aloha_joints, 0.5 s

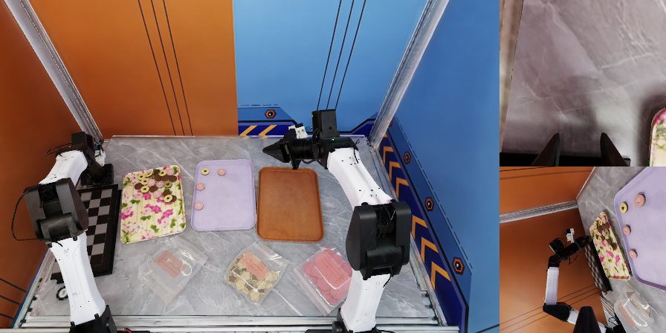R joints 7 108 95 -31 -56 58, 457 -114 258, 32 87 -38, -23 -32 -92, 0. L joints 18 138 117 -50 1 6, 517 470 28, 30 9 -95, 21 -98 -3, 36. Camera -128 -62 881, 64 0 -77, 0 -100 -1
[0.309, 2.413, 2.035, -0.881, 0.013, 0.106, 0.38, 0.115, 1.886, 1.661, -0.542, -0.974, 1.018, 0.00]

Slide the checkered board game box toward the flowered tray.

[0.299, 2.395, 2.129, -1.043, 0.022, 0.091, 0.24, 0.115, 1.886, 1.661, -0.542, -0.974, 1.018, 0.00]
